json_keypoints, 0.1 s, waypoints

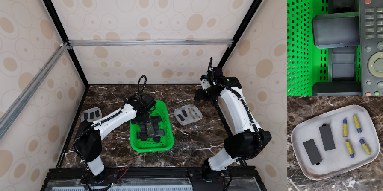R 364 -295 271, 41 1 -91, 2 -100 0, 61. L 278 73 161, 28 -3 -96, 9 -99 5, 60. Camera -129 65 881, 65 -1 -76, -1 -100 1
{"right": {"points": [314.9, -296.1, 380.9, 362.9, -254.5, 271.3, 364.3, -335.7, 271.2]}, "left": {"points": [244.7, 75.6, 275.7, 282.2, 32.6, 162.7, 274.7, 112.5, 158.4]}}

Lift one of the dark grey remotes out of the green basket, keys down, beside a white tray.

{"right": {"points": [315.3, -296.0, 381.4, 363.0, -255.1, 271.5, 364.4, -335.5, 271.6]}, "left": {"points": [243.0, 51.8, 266.7, 282.9, 10.5, 154.1, 274.3, 89.5, 150.2]}}
